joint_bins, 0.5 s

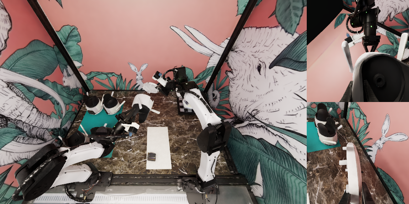R joints 20 114 117 -38 -32 -40, 485 -35 299, 48 72 -50, 88 -38 29, 16. L joints -35 75 20 77 3 64, 293 86 291, 72 -59 37, -1 -54 -84, 17. Camera -56 -34 795, 64 3 -77, 6 -100 1

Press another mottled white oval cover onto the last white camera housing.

132 120 115 131 123 135 0 128 128 128 128 128 128 0
